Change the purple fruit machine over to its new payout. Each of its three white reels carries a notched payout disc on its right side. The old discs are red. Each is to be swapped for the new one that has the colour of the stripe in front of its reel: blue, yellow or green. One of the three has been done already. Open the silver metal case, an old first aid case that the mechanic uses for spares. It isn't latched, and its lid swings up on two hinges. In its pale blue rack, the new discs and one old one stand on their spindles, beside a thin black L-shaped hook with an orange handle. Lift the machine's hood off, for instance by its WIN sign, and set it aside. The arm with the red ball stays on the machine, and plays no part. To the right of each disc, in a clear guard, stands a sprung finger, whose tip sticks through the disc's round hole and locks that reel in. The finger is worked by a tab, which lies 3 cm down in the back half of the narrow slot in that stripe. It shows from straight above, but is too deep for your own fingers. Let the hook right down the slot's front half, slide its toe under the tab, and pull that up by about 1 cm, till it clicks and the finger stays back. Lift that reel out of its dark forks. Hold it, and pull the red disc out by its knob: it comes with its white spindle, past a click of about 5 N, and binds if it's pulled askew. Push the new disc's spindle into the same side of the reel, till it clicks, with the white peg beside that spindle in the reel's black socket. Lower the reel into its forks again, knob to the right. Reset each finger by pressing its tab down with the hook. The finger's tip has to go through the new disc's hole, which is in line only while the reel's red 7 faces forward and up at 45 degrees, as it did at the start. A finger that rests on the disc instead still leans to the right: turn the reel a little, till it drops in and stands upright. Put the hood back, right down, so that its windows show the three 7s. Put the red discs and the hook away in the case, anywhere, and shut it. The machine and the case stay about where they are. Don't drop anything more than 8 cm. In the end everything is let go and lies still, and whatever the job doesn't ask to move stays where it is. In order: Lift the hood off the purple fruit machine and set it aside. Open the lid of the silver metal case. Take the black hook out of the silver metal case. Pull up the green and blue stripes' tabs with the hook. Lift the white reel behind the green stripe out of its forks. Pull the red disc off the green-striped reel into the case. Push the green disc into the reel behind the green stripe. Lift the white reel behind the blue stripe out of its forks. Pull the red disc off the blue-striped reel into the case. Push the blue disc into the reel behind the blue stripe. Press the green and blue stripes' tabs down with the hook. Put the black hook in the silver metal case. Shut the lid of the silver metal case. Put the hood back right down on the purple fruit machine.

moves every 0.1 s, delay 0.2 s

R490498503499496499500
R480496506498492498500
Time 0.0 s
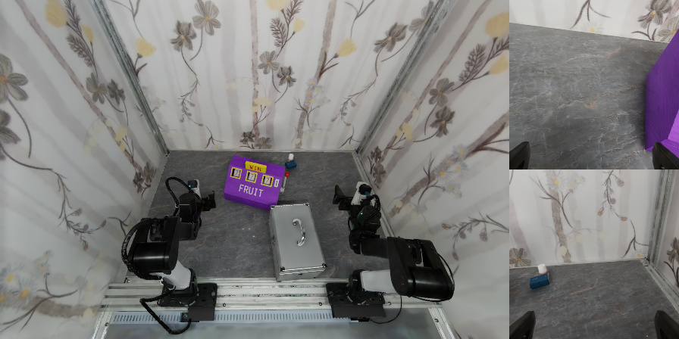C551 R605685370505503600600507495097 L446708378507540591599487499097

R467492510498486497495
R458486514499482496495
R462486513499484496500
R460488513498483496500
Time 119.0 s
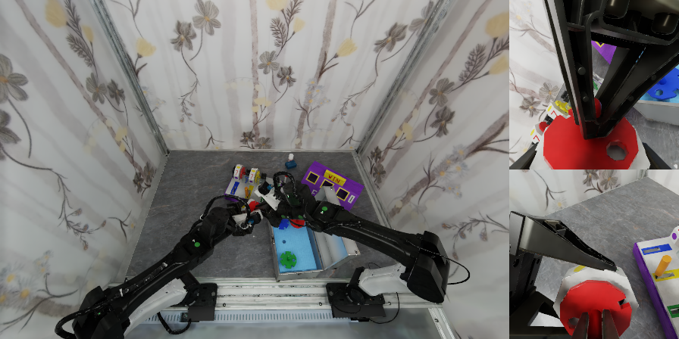C551 R507672338421552532544512589012 L501677339565536567538561430075

R507494497502500502490 L486513505497495505490
R507493497 L486513505497494505490
R508493497 L485515506496494506490
R508492497502500502490 L483517506496493507490
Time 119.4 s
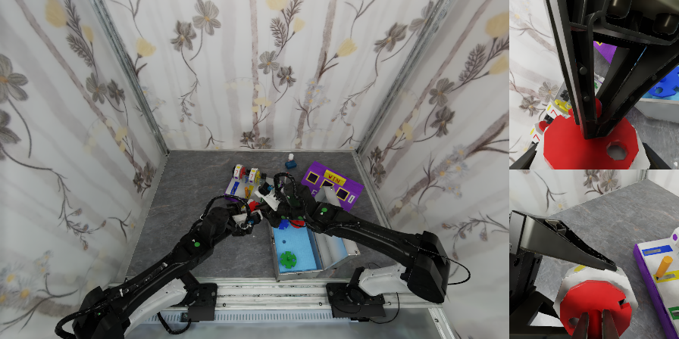C551 R507673338420550533544512589012 L501678339565537566537561430075

R508492497 L482518506496492507490
R509492497 L481520507495491508490
R509492497502501501490 L478522508495490508490
R509492497 L479522508495490508490
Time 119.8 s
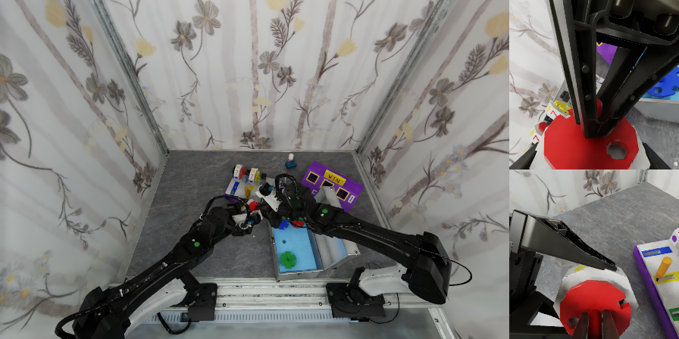C551 R507672338419549533544512589012 L501678339565537566536561430075

R509492497 L479522508495490508490
R509492497 L479522508495490508490
R509492497 L479522508495490508490
R507492496 L478522508494490508490
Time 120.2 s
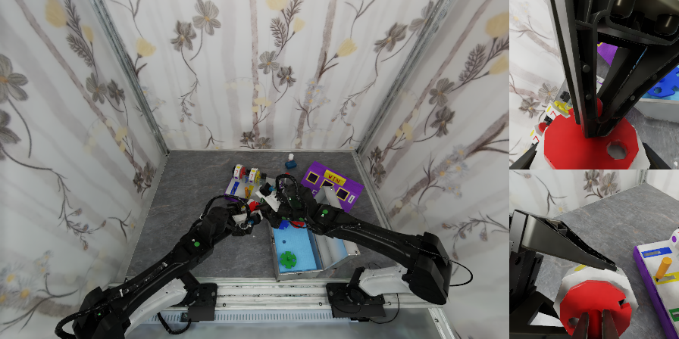C551 R507672338419548533544512589012 L501678339566537566536562430075

R507493497 L477523509494489508490
R507494497 L477524509494489508490
R507494498 L477524508494489508490
R506494497 L477524509494489508490
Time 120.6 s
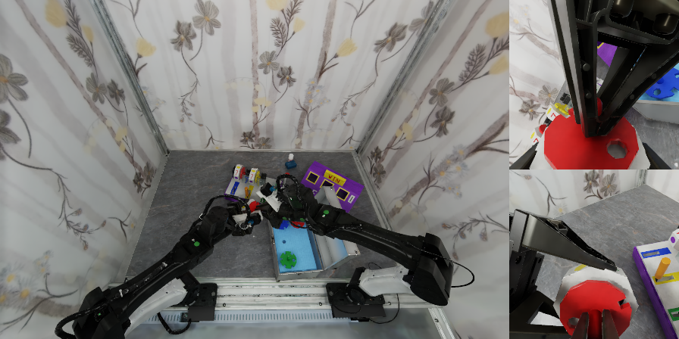C551 R507672338419548534544512589012 L501677339566536565535562430075

R507493496502500500490 L475526509493487509490
R508493496502500501490 L473528510492486511490
R509493497 L471530511492485511490
R509493497502500502490 L469532512492484512490
R508493496 L467534512491483512490
R508492495 L465535513491482512490
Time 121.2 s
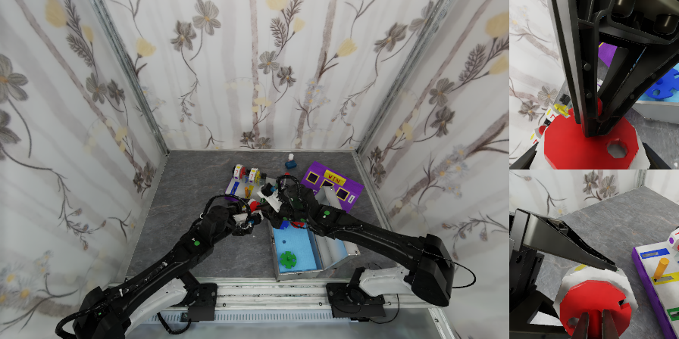C551 R508672337419547535544511589012 L502677339567537565534562429075

R508491495 L465534513491482512490
R507491495 L465534513492482512490
R507491495 L465534513492482512490
R507491495 L465534513492482512490
R507491495 L465534513492482512490
R507491495 L465534513492482512490
R507491495 L465534513492482512490
R507491495 L464534513492482512490
R505493496501499500490 L470529511493485509490
R503494497500499498490 L475524508495487507490
R502495497499499497490 L480519507496489505490
R501496498499499496490 L483516505497491503490
R501497500499499496490 L485514505497491503490
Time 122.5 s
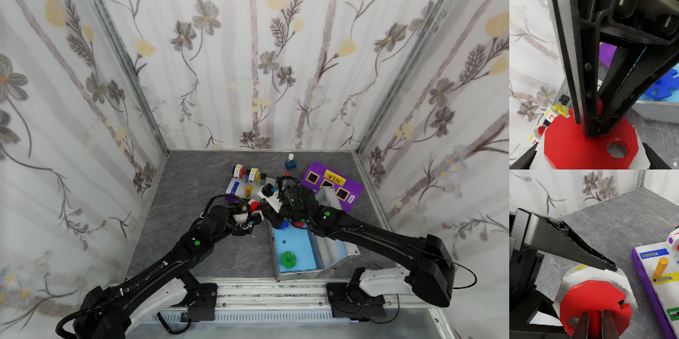C551 R508672337418546535544511589012 L502677339567537564534562429075

R500499501499499496490 L487513504497492502490
R499501501498499496490 L489513504498493502490
R499501501498499496490 L491510503498494502490
R499502501498500497490 L492510503499495501490
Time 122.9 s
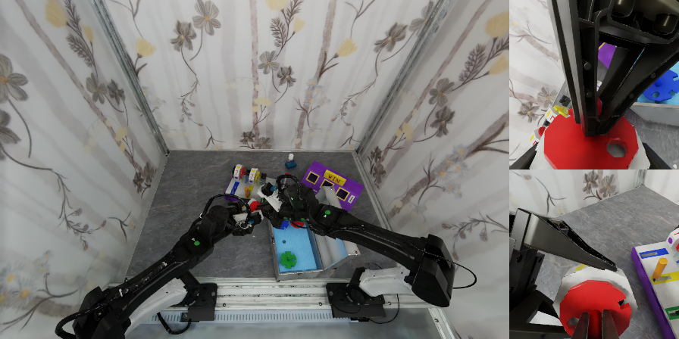C551 R508671337419548534544510589012 L502676339567536564535561429075

R499503501498500497490 L494507502500496501490
R498503502498500497490 L496505501500497500490
R498503502498500497490 L497505501500497499490
R498503501497500497490 L497505501
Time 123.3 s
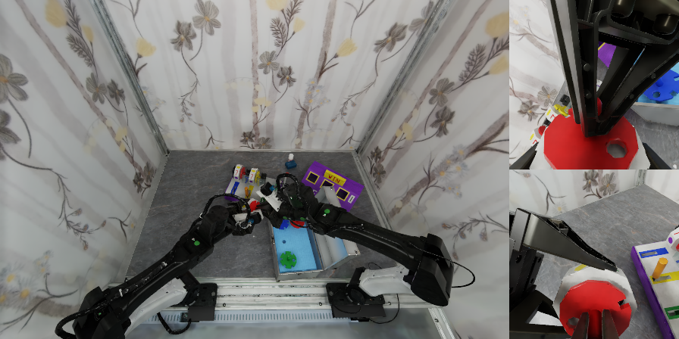C551 R508671338420549534544510589012 L502676339567536565536561429075

R499503501497500497490 L496505501
R499503500498500497490 L497505501
R499503500498500498490 L497505501
R499502500 L497503501
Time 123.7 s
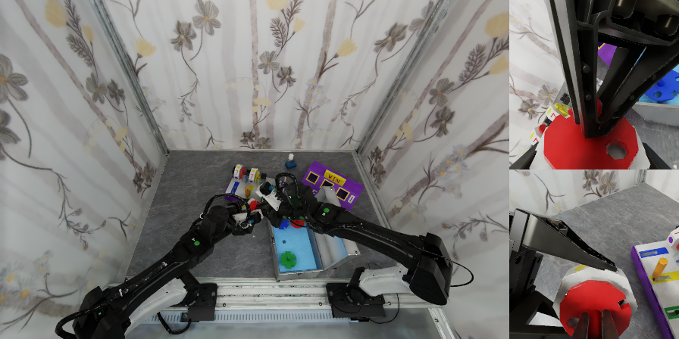C551 R507671338420550533544510589012 L502677339566536566537561429075

L497501501
L497500501
L498500501
L498501501
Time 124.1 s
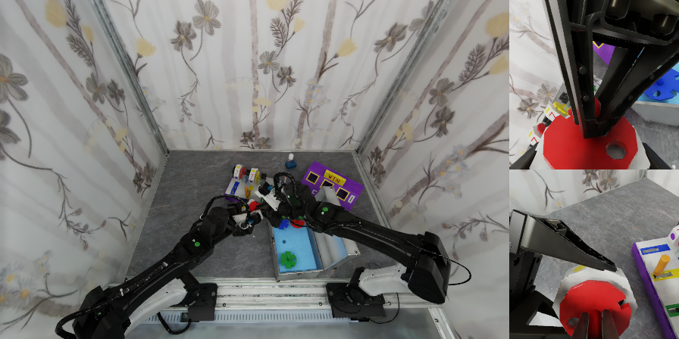C551 R507672338421552533544510589012 L501677339566535566538561430075

L499501501
L499501501
L499501501
L499501501
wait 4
R500500500500500500523
R500500500500500500523
R500500501500500500519
hold
